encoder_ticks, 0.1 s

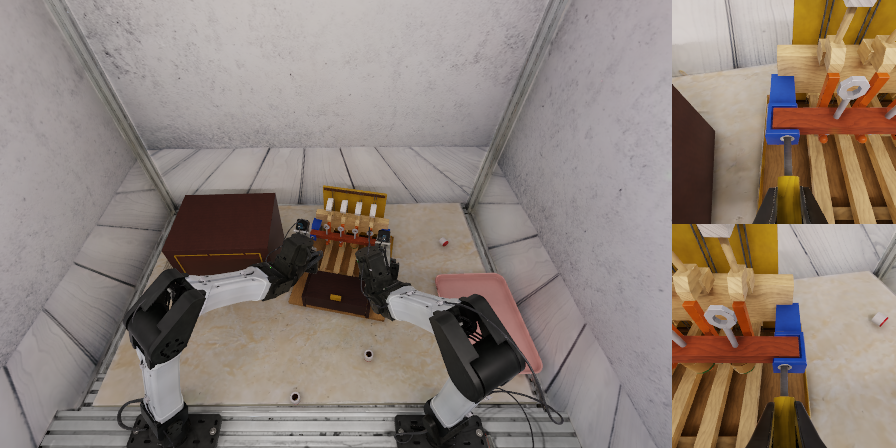R joints 28 91 45 12 33 21, 413 -195 127, 86 -17 -49, -20 -98 0, 14. L joints -40 111 70 7 -23 -17, 447 18 126, 84 -18 -52, -20 -98 2, 14. Camera -129 -73 881, 67 1 -74, 0 -100 -1
2363,3088,2563,2183,2423,2286,14,1593,3312,2843,2127,1784,1857,14

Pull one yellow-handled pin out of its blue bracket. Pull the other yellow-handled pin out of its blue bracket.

2432,3006,2480,2160,2456,2327,0,1553,3234,2734,2149,1768,1848,0
